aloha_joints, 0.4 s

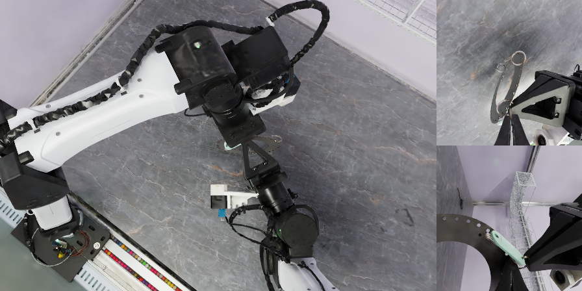R joints 39 120 45 85 -22 -89, 343 63 162, 46 87 16, -13 -12 98, 2. L joints -29 110 113 -78 11 -2, 350 78 197, 11 -28 -95, -49 -85 19, 2. Camera 169 7 769, 22 16 -96, 58 -81 0
[-0.509, 1.927, 1.965, -1.358, 0.192, -0.033, 0.02, 0.685, 2.090, 0.783, 1.484, -0.392, -1.552, 0.02]

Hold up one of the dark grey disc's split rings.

[-0.508, 1.936, 1.963, -1.376, 0.166, -0.039, 0.00, 0.688, 2.092, 0.779, 1.496, -0.368, -1.555, 0.00]
